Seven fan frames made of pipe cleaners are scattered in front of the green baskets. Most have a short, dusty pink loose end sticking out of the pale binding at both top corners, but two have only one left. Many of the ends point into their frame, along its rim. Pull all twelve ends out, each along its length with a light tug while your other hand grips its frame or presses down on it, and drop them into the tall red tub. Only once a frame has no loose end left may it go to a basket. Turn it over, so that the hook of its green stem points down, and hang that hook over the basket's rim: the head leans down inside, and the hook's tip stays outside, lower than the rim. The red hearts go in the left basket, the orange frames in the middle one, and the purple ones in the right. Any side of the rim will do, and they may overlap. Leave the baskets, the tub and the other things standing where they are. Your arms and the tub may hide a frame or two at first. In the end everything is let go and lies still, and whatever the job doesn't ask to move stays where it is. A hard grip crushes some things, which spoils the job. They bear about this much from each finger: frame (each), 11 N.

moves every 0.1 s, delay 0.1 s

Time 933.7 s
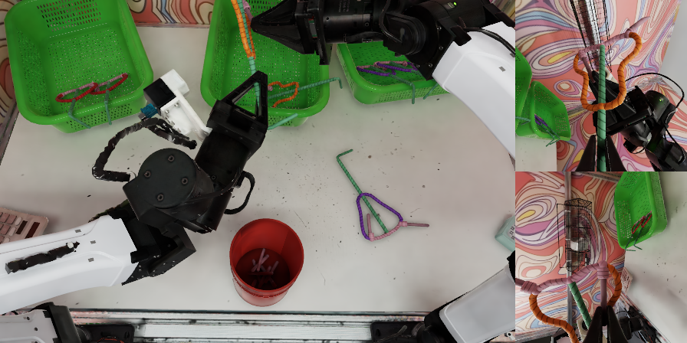C563 R500588349407530521532594507005 L504590329538476589518407467007

R503488471497493502500 L487507509497493501500
R503488470497493502500 L486508509496492501500
R502489471497493502500 L486509510496492501500
R500489476498493502500 L487508509496493501500
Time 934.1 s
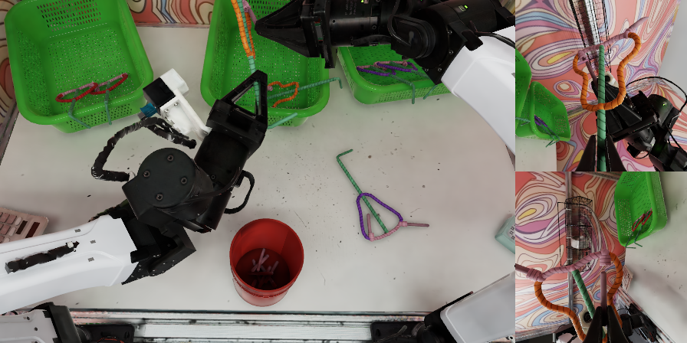C563 R501586345406529520531595507005 L503591330535477591520407469007

R499498488497496500500 L497504501
R498507496496498499500 L503501497
R498509499496499499500 L504498496
R498507500497499499500 L504498496501503499500
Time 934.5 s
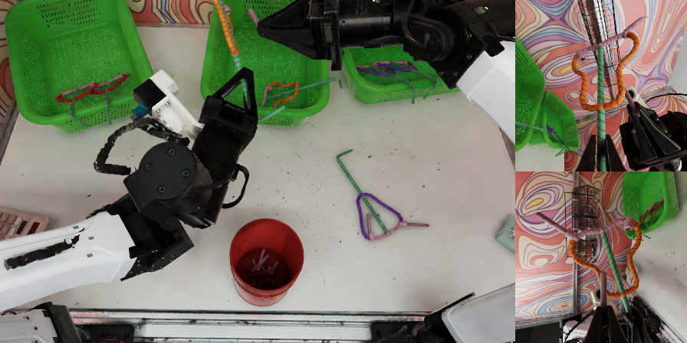C563 R501583341405527516529595508005 L500593333529480593523406473007

R498507500497499499500 L503497497
R498507500 L502497498
R498506501 L502497498
R498505502 L502497498
